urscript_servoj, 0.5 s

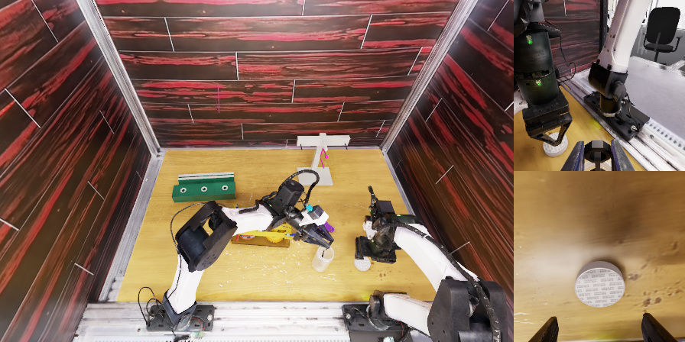R joints -1 69 39 -61 0 6, 166 -307 63, 0 0 -100, -13 -99 0, 68. L joints -50 116 73 15 78 26, 170 -146 186, -63 -77 -10, -78 63 2, 19. Camera -124 62 885, 63 0 -77, 0 -100 -1
servoj([-0.0250, 1.2018, 0.6853, -1.0616, -0.0034, 0.1001]) # right
rq_move(70) # right
servoj([-0.8678, 2.0326, 1.2807, 0.2625, 1.3632, 0.4611]) # left
rq_move(204) # left

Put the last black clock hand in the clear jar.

servoj([-0.8677, 2.0612, 1.2830, 0.3350, 1.3884, 0.4328]) # left
rq_move(255) # left
